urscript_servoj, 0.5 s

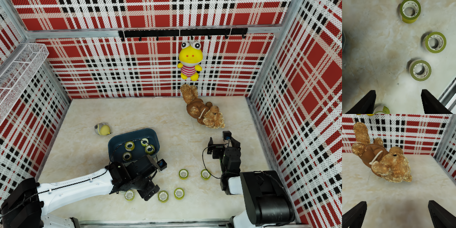R joints 3 89 16 59 5 -2, 383 -299 113, 97 -4 -24, -3 -100 4, 86. L joints -57 86 55 -36 -1 -3, 188 21 88, 23 -31 -92, -81 -59 0, 64. Camera -101 -70 904, 63 1 -78, -1 -100 -1
servoj([0.0502, 1.5562, 0.2862, 1.0216, 0.0786, -0.0280]) # right
rq_move(0) # right
servoj([-1.0024, 1.4988, 0.9557, -0.6271, -0.0223, -0.0550]) # left
rq_move(67) # left

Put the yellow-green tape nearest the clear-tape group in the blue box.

servoj([-1.1273, 1.6632, 1.0065, -0.5634, 0.0004, 0.0019]) # left
rq_move(65) # left
